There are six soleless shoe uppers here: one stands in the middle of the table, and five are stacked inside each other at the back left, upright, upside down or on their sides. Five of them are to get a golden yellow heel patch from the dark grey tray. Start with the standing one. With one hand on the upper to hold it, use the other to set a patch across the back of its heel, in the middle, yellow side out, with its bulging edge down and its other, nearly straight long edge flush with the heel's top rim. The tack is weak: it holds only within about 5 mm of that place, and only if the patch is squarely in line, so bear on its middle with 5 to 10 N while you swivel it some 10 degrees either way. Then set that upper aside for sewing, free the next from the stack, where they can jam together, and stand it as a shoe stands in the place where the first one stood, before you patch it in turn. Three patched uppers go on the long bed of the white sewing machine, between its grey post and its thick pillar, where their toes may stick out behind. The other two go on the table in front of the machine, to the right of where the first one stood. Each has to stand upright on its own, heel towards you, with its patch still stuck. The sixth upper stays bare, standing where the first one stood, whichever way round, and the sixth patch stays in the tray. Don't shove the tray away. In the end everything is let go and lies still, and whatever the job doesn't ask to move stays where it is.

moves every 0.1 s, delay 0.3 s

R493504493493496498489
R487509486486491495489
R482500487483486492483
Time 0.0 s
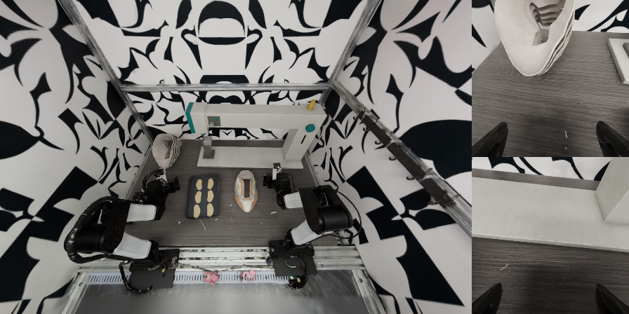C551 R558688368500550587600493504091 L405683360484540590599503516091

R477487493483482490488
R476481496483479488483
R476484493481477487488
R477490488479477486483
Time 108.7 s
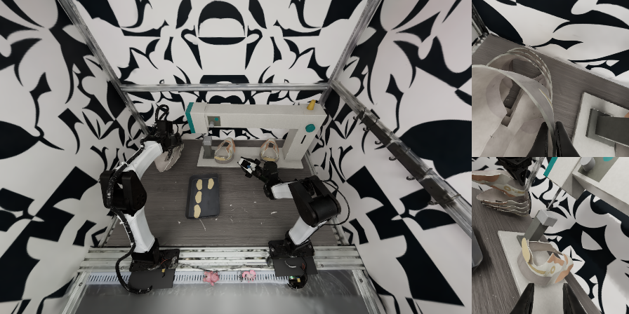C551 R507656371426505567553444563027 L415653406490569572594483530006

R497496494517494493500 L537483473500510490495
R498496493518494493500 L542483469500511489495
R498496494514495494500 L536481475501510491495
R498497494514495494500 L537479475501510490495
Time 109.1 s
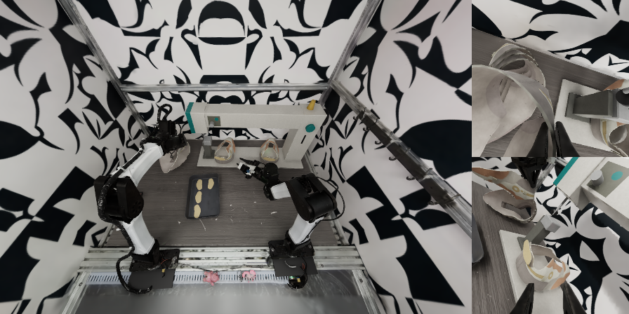C551 R505657369422501563546434559027 L426650399502569572595476521006

R498497494515495494500 L537480474501510490495
R498500494516494493500 L542481470500511489495
R498501495513495494500 L535483473500510490495
R498500494514495494500 L535481473500510490495
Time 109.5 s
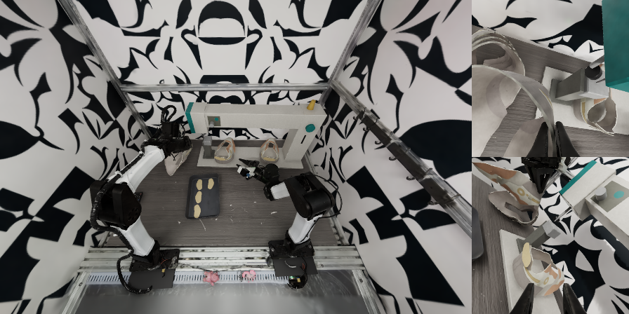C551 R505656368419498559540425553027 L436648393513569571595470512006

R497499493515495494500 L536481472500510490495
R498500493516494493500 L540482469499511489495
R499500495513496494500 L535483473500510490495
R499500495513496494500 L535482473500510490495
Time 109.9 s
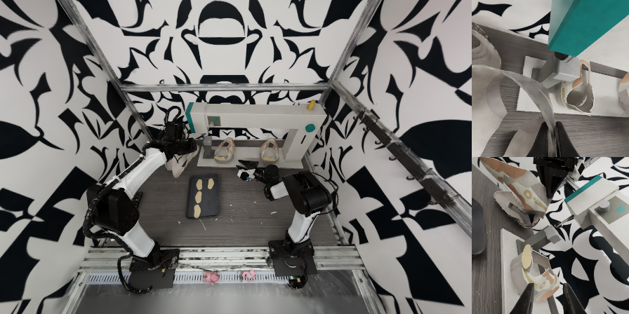C551 R504657366416496554533417546027 L447645387523569568593465504006

R498500495514495494500 L535482472499510490495
R497503494515494493500 L540481469499511489495
R498502496512495494500 L534482472500510490495
R498500496513495494500 L534482471500510490495
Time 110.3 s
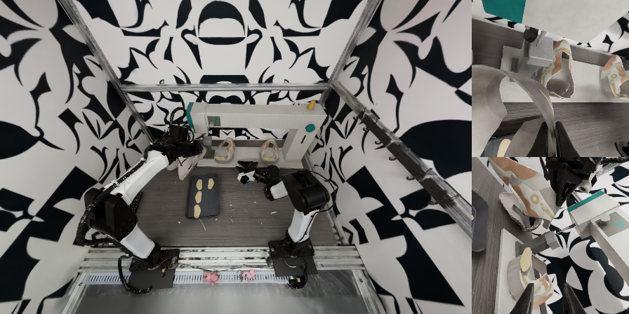C551 R503657364413495549527411537027 L457644381534568565591459496006

R498499496515495494500 L534481472500510489495
R497500496516495493500 L540479470500512488495
R498500498513496495500 L533479474500510489495
R497499498514496495505 L534478474501510489495
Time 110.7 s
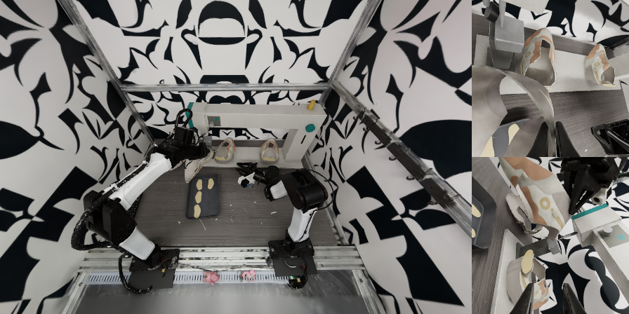C551 R503659362410495544520407530027 L467642375543567560588454489006

R498499498515495494505 L535477473501511488495
R497499498516494494500 L540475470501512487495
R498498499513495495500 L534476474502511488495
R497499500513496495500 L530477476501509489495
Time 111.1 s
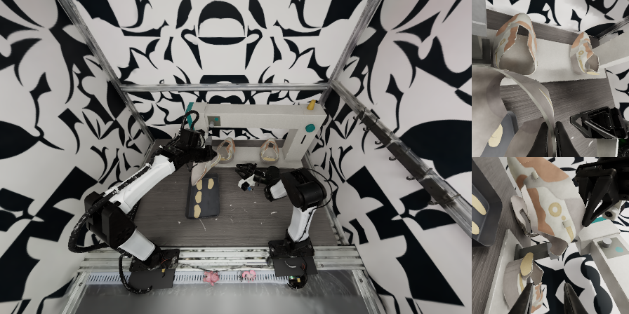C551 R502660360408495539514403520030 L477641369552566554584448482006

R498499499512496495500 L525478479501508490495
R498499500511496495500 L524479479501507490495
R498500501510497496500 L523479480501507491495
R498500502508497496500 L520480482502506491495
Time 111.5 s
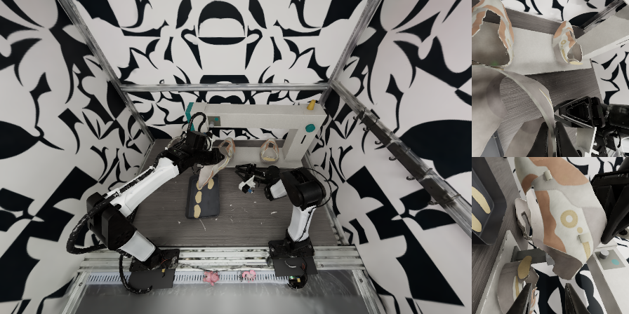C551 R501660359406495534509401510031 L487639363561563548579443476006

R499501502506498497500 L516480485502506492495
R499501503505498497500 L514481487502505492495
R499502504504499497500 L511482488501504493495
R498503502508497495500 L508482490502504494495
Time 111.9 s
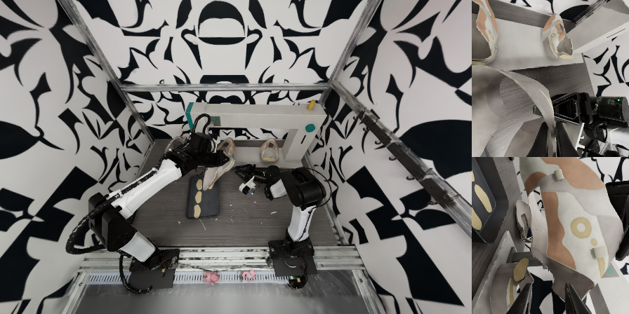C551 R501660357405495530505400502031 L493638359565562545575440473006

R497505500512495493500 L506483491502503494495
R498504500512495494500 L505483492502503494495
R498502500516495493500 L505483492502503494495
R498499500520495492500 L505483492502503494495
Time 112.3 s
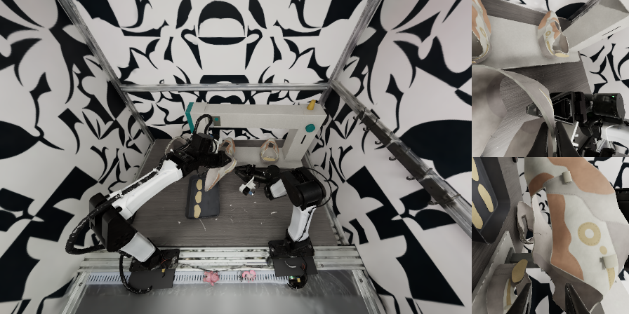C551 R500660357404496527503400496031 L495638357566561544574439472006

R498499501517496494500 L504484493502503495495
R499497502512498496500 L503487494502502496495
R500496502507499498500 L501494497
R500495503504500498500
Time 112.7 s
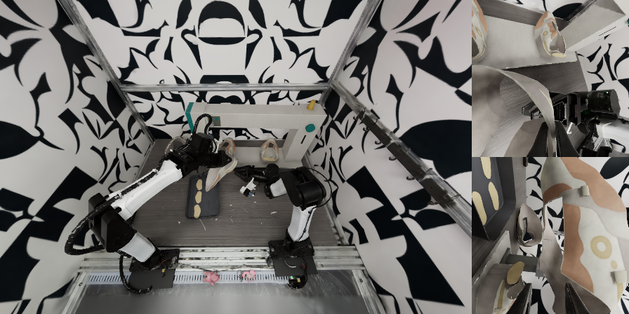C551 R500661356402499522497402482031 L495636357568559543572437471006

R500495504503500499500 L500504500
R500495504 L500504501
R500493503 L500503501
R500494502 L500503501
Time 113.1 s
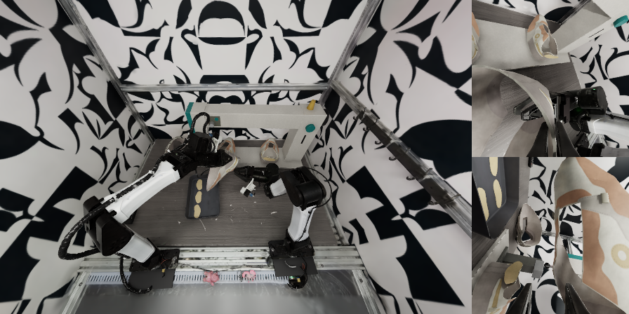C551 R499662355402500521495403477031 L496633355571556543569435469006

R500495501 L500503501
R500497500 L500503501
L500503501
L500503501
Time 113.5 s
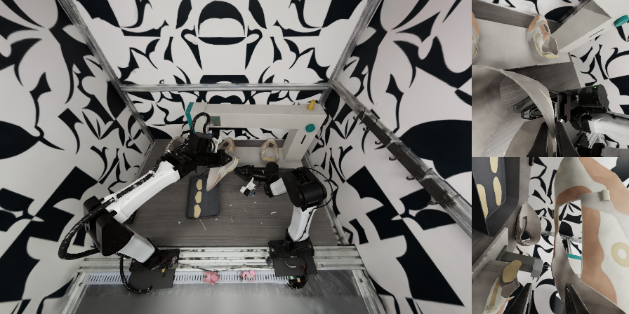C551 R499661356402500521495403475031 L496633355571556543569435469006

L500503501
R491499505500501500492 L500502501
R484499508500502501492 L500502501
R484499509501502501495 L500502501
R482503507 L500502501
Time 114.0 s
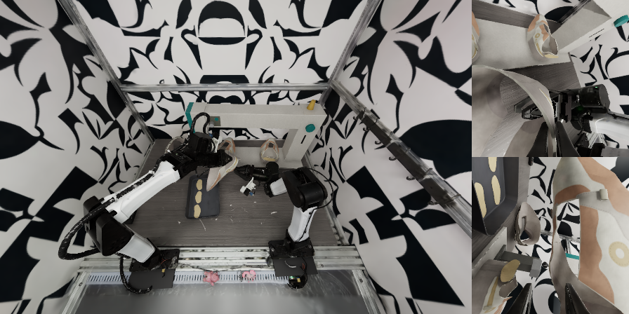C551 R499660356402500521495403474030 L496633355571556543569435469006

R483508507497501499500 L500502501
R483511507496501499500 L500502501
R486512506496501499500 L500502501
R487513504496501499500
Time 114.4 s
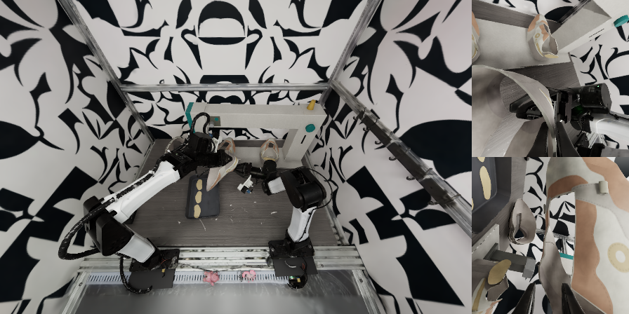C551 R496657358402498521496404471024 L496633355571556543569435469006

R487512503497501499500
R485510503
R484509502
R485508501
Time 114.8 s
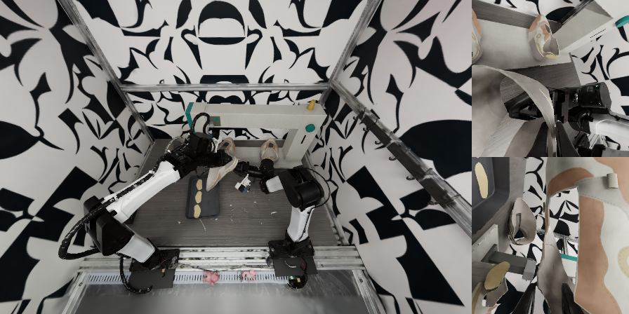C551 R493657360402498522495404472024 L496633356570556543570436469006

R487507499499498500500 L502499499
R489506497 L502499499
R490506497 L502498499
R491506496 L502498499
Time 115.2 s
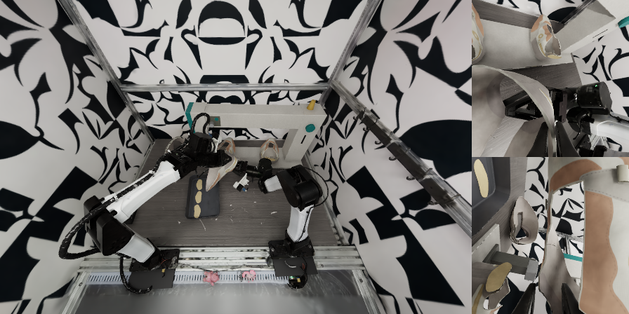C551 R491658362403499524494404473024 L495634356570557544571436470006

R490506496 L502498499
R492505496 L502498499
R494502497 L502496500
R497500498501499501494 L502495501
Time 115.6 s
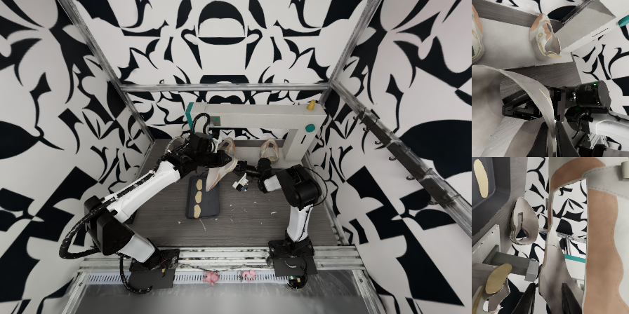C551 R490659362403499523495404474024 L495634356570557543571436470006

R498499498501499501494 L502494501
R499499498500499500479 L502494502
R500500499499499500482 L502494502
R500498498500499500494 L501497502
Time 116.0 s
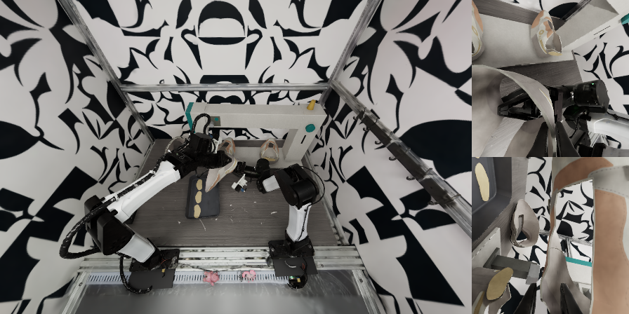C551 R489660361402499522495404473020 L495635355570558542571436471006

R500498498 L501497501
R500498498 L501497501
R500498498 L501497501
R500498498 L501497501
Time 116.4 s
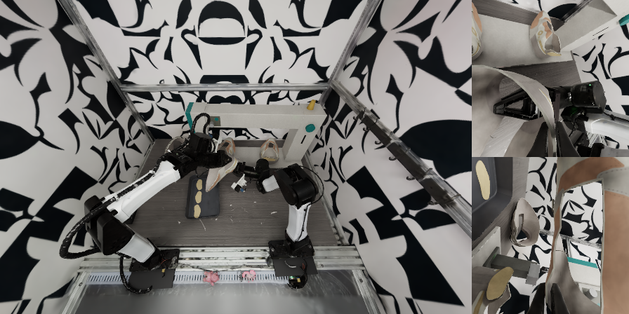C551 R489660362403499523494404472005 L496634355570557542570435471006

R500498498 L501497501
R500498498 L501497501
R501498499 L501497501
R500498499 L501497501
R500498498 L501498501
R500498499 L501497501
R500498499 L501498501
R500498499 L501497501
R500498499 L501498501
R500499499 L501498501
R500499499 L500498501
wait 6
L500501501500500501516
L500501501500500501516
R500502500 L499502499499500501512
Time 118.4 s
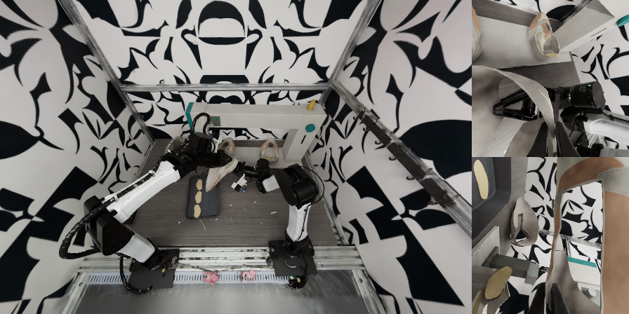C551 R489659362403499523495404473005 L496634355571557542570435470006

R502505505506502498496 L495509497494498502500
R502506505507503498497 L494510497493498502500
R502505505507503498497 L495509497493498502500
R502505505506503498497 L495510496493498502500
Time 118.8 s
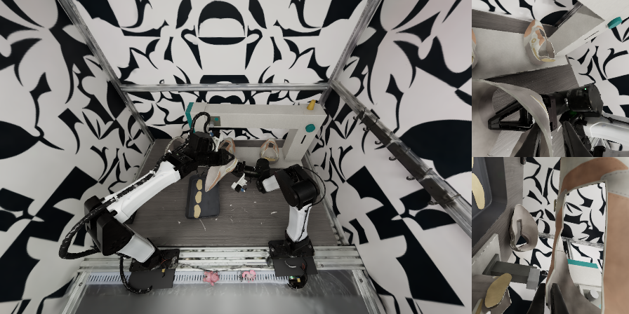C551 R488658360402498520497402479005 L497631356572553545568436464021

R502504505505503499497 L495510495493498502500
R502503504504502499497 L487504490493499502500
R502503504503502500497 L479497485493499502500
R502502503 L472490480494499502500
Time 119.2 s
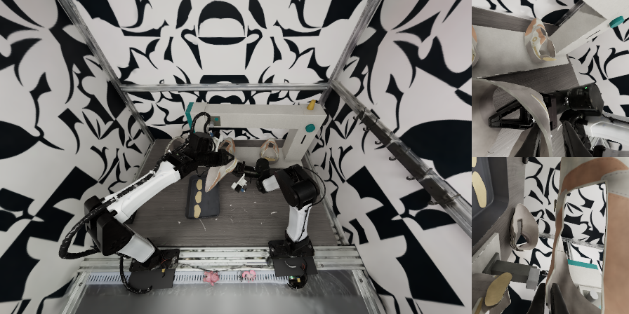C551 R488659360402499520496403477005 L497632356572554544569436466021

R501500502500501501497 L467483477496499501500
R508503505499501502497 L473486482497499501500
R516508510497502502497 L482496486497500502500
R516509510489505503497 L489510490494501504500
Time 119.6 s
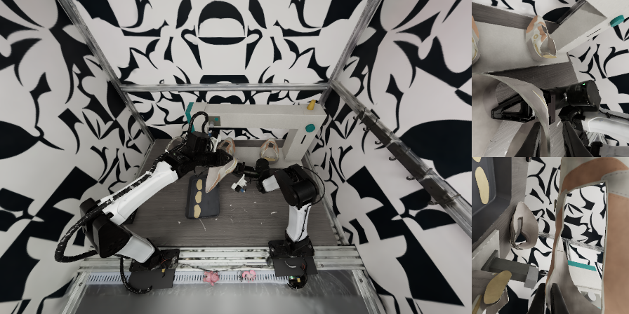C551 R488660360402499520495404472005 L494630354572554543569435467021

R515505508481508505497 L491517492493500505500
R511500502476510506497 L491516493493500504500
R509499500472511507497 L491515494494500504500
R509495500472512508497 L491515494494500504500
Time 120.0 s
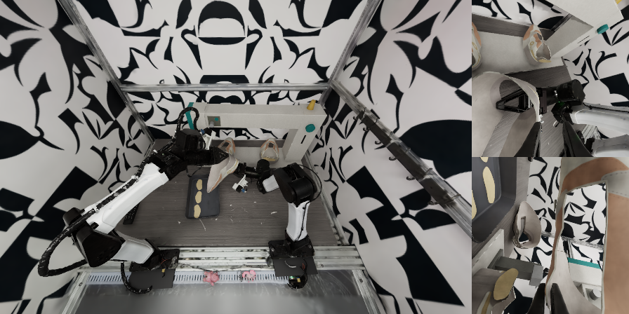C551 R490663361402499521495403476005 L491623352573551545567435465021

R507488500472512509497 L492515494494500504500
R506487498472511509497 L495511494495500503500
R506489498471511509497 L497506495497500502500
R507493498470511509497 L498502497
